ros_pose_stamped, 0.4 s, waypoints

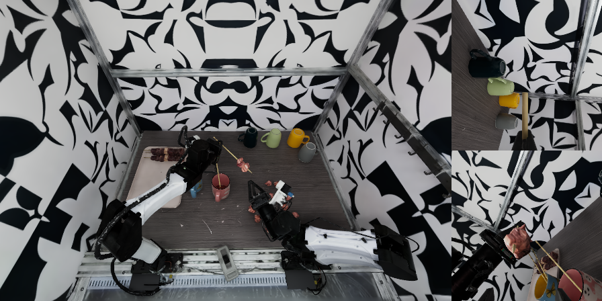R 216 -77 262, 92 37 9, 26 -44 -86, 52. L 413 47 280, 86 -45 -25, 18 -21 96, 3. Camera -128 41 909, 62 -2 -78, -2 -100 1
right_pose: {position: {x: 0.2161, y: -0.0771, z: 0.2616}, orientation: {x: -0.639, y: 0.218, z: -0.558, w: 0.483}}
right_gripper: {position: 0.0521}
left_pose: {position: {x: 0.4128, y: 0.0471, z: 0.2804}, orientation: {x: 0.698, y: 0.375, z: 0.341, w: 0.507}}
left_gripper: {position: 0.0026}

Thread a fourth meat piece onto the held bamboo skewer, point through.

right_pose: {position: {x: 0.2256, y: -0.1067, z: 0.1899}, orientation: {x: -0.751, y: 0.165, z: -0.512, w: 0.382}}
right_gripper: {position: 0.0524}
left_pose: {position: {x: 0.4302, y: 0.0775, z: 0.2803}, orientation: {x: 0.683, y: 0.400, z: 0.360, w: 0.493}}
left_gripper: {position: 0.0000}
